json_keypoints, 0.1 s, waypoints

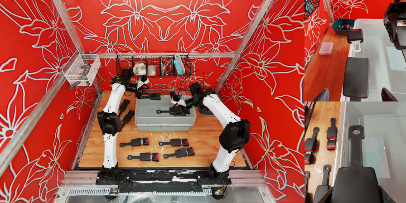R 345 -82 230, -1 76 -65, 100 0 -1, 50. L 469 90 283, 10 -90 -43, -100 -9 -3, 69. Camera -129 66 887, 65 0 -76, 0 -100 0
{"right": {"points": [346.4, -173.2, 307.8, 310.1, -82.0, 230.4, 379.9, -81.8, 229.4]}, "left": {"points": [457.7, 198.4, 333.9, 424.9, 86.3, 281.4, 513.8, 94.6, 284.1]}}

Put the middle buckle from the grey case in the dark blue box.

{"right": {"points": [345.2, -172.9, 347.3, 331.4, -81.4, 269.7, 358.7, -81.6, 269.4]}, "left": {"points": [457.9, 197.6, 334.9, 424.1, 86.4, 280.9, 514.1, 94.2, 284.0]}}
